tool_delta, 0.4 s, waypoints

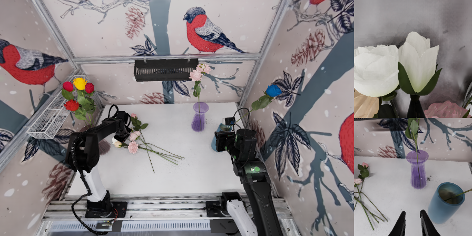R 184 576 382, -25 43 87, 97 10 23, 23. L -370 835 531, -16 95 25, 49 -15 86, 0. Camera 871, -2 77 64, 100 2 0

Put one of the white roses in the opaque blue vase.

R500500500500500500501 L551507477502512506500
